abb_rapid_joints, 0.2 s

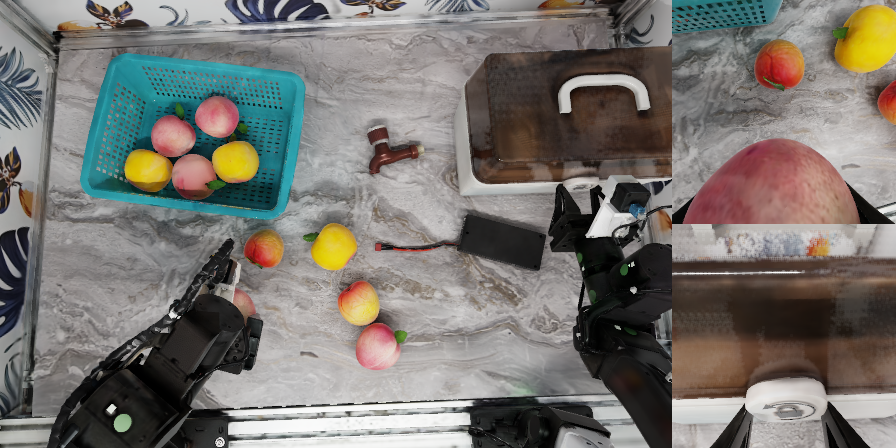R joints -16 78 22 37 -13 -4, 371 -371 131, 94 -3 -34, -4 -100 0, 48. L joints -40 64 50 -54 -10 -22, 206 169 142, 38 -10 -92, -27 -96 0, 76. Camera 218 -2 787, 18 1 -98, -4 -100 -2
T_ROB_R: MoveAbsJ [-15.9,78.1,21.6,37.2,-13.4,-4.2], vmax, fine, tool0;
T_ROB_R: g_MoveTo 48.5;
T_ROB_L: MoveAbsJ [-39.9,64.0,50.3,-54.4,-9.7,-21.9], vmax, fine, tool0;
T_ROB_L: g_MoveTo 76.3;

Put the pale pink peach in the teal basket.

T_ROB_R: MoveAbsJ [-15.5,76.5,20.7,39.4,-15.2,-4.4], vmax, fine, tool0;
T_ROB_R: g_MoveTo 6.3;
T_ROB_L: g_MoveTo 35.5;
